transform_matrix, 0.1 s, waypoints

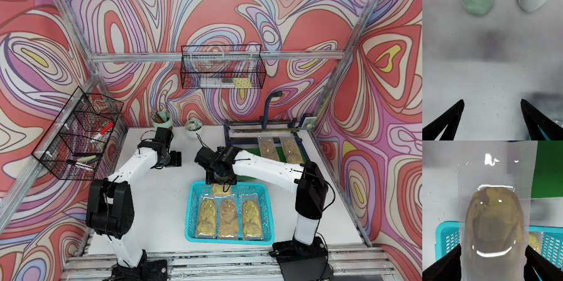R 274 -35 148, 34 -3 -94, -13 -99 -1, 72. L 406 187 127, 42 -2 -91, -6 -100 0, 92. Camera -142 52 880, 65 -8 -75, -13 -99 -1
right matrix: 0.931 -0.134 0.338 0.274 -0.130 -0.991 -0.035 -0.035 0.340 -0.012 -0.940 0.148; gripper: 0.072
left matrix: 0.907 -0.056 0.417 0.406 -0.051 -0.998 -0.024 0.187 0.418 0.000 -0.908 0.127; gripper: 0.092

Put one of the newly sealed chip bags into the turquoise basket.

right matrix: 0.915 -0.167 0.367 0.231 -0.179 -0.984 0.000 -0.007 0.361 -0.065 -0.930 0.165; gripper: 0.032
left matrix: 0.907 -0.053 0.417 0.406 -0.050 -0.999 -0.017 0.187 0.417 -0.005 -0.909 0.127
